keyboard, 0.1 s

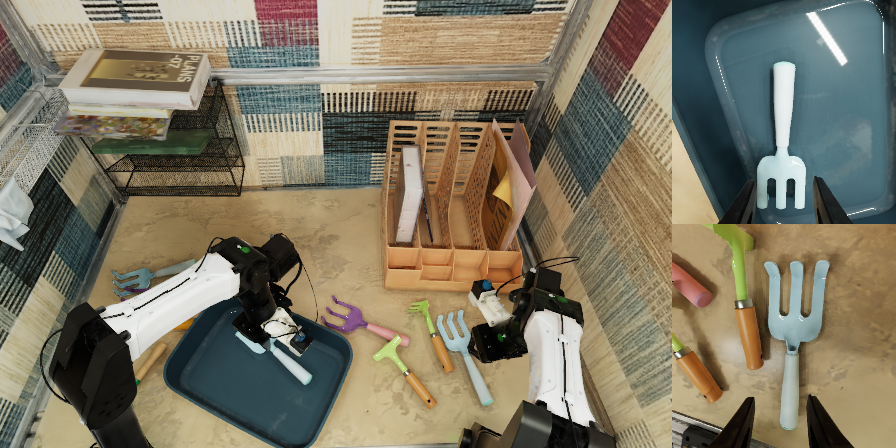R 287 798 329, -21 96 21, 96 15 25, 39. L -135 784 346, 12 99 -12, -62 -2 -79, 40. Camera 899, -1 78 63, 100 1 0

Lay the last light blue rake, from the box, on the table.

R> s1 L> f3
